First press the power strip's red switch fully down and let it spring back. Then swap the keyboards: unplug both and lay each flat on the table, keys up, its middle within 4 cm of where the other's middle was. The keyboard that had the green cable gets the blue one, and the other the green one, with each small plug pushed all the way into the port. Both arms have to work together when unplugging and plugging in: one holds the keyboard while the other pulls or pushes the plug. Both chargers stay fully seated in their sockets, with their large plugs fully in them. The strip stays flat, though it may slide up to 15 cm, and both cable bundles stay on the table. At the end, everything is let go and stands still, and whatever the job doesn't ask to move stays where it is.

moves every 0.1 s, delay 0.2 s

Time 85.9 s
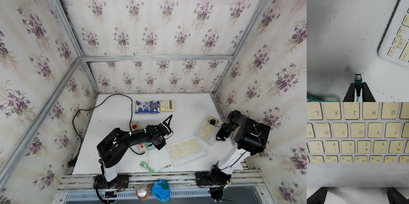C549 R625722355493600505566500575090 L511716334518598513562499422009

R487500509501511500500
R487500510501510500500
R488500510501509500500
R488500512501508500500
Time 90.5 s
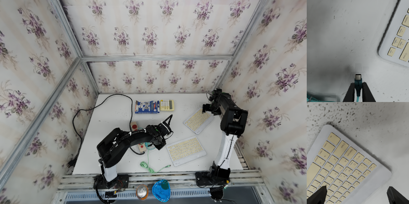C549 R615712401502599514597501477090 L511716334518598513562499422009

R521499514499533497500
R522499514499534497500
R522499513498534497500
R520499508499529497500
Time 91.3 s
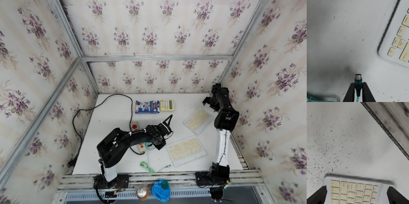C549 R621712414509599514572503431090 L511716334518598513562499422009

R515514499499511496500
R515513499498507496500
R514514499498505496500
R514513499498504495500
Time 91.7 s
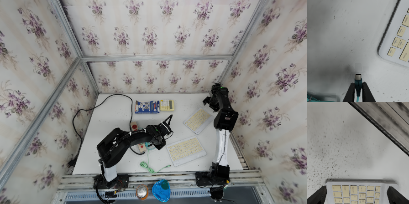C549 R622714415509599513564504423090 L511716334518598513562499422009

R514510498498504495500
R515510499498504495500
R515511499498504495500
R514509498499503496500
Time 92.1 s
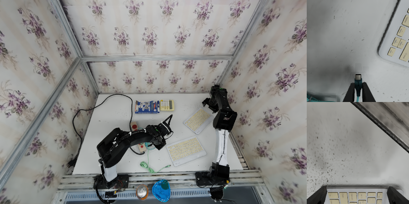C549 R622718415509599511563503422090 L511716334518598513562499422009

R514507496499503496500
R514506496499503496500
R513500498500503495500
R513499500500503495500
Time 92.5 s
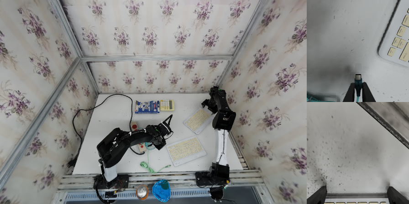C549 R622722415509599509562501422090 L511716334518598513562499422009

R514499499500503495500
R515499499500503495500
R514500498499503496500
R514500498499503496500
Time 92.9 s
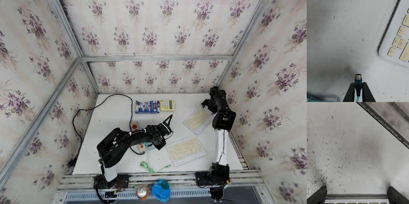C549 R622722415509599509562501422090 L511716334518598513562499422009

R513500497499503496500
R512501495498503496500
R510501495498502496500
R508501496499502497500
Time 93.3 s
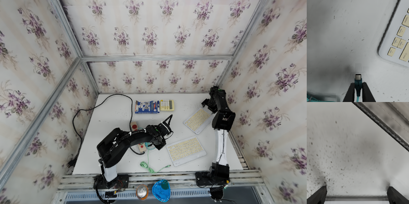C549 R623721416510599510562502422090 L511716334518598513562499422009

R505501497
R502499499
R502499499
R502499499
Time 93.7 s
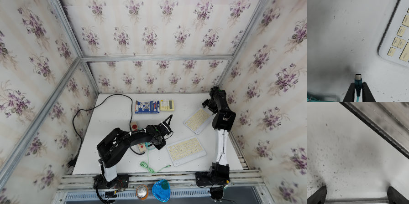C549 R624722415512599508561499421090 L511716334518598513562499422009

R502499499
R502499500
R501499499
R501499500
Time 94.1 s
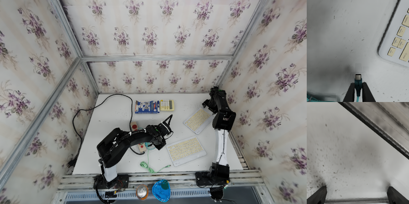C549 R624722415513599509561499421090 L511716334518598513562499422009

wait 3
R499499499499498501500
R497500497499496501500
R494501494498494503500
R489502492497493505500
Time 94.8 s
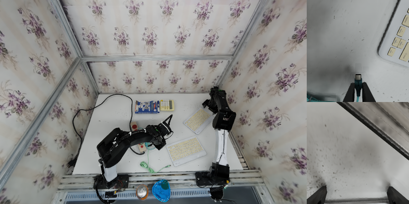C549 R625722415513599508561498421090 L511716334518598513562499422009

R485502487495495507500
R481501482494498508500
R477501477493501510500
R474501475493503511500
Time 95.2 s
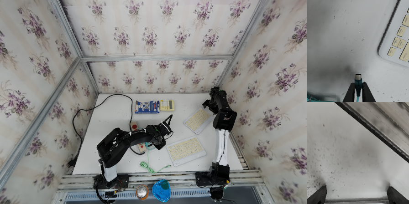C549 R625722414513599508562498421090 L511716334518598513562499422009

R473501476493504512500
R471501476493506513500
R469501477495506512500
R466501476495506512500
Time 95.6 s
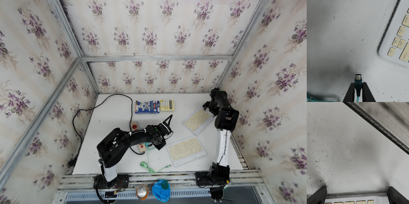C549 R623722408511599503559496419090 L511716334518598513562499422009

R464501477496506511500
R463501481498506509500
R461501483499505508500
R459501484499505508500
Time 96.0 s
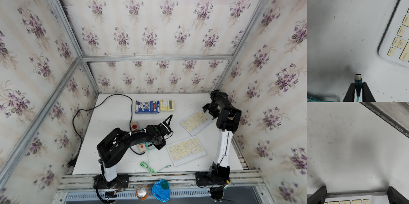C549 R620722401507600499552495415090 L511716334518598513562499422009

R459501485500505508500
R459501486500505508500
R459501486500505509500
R459500486500504508500
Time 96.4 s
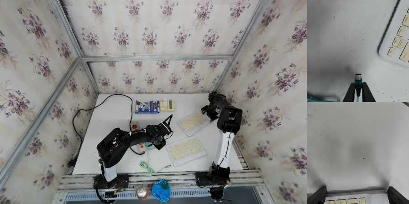C549 R615722396507600499545495411090 L511716334518598513562499422009

R458500485499504508500
R457500484499504508500
R457500484499504508500
R457500483499504508500
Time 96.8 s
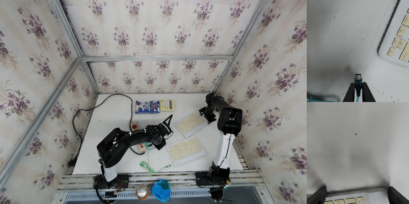C549 R609722392507600499539496408090 L511716334518598513562499422009

R457499483499504508500
R456499483499504508500
R456499483498504508500
R456499483498504508500
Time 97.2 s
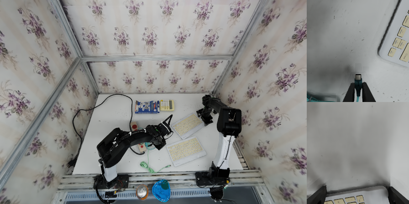C549 R602722388507600500533497406090 L511716334518598513562499422009

R456499483498504508500
R455499482498504508500
R454499482498503508500
R454499483498503507500
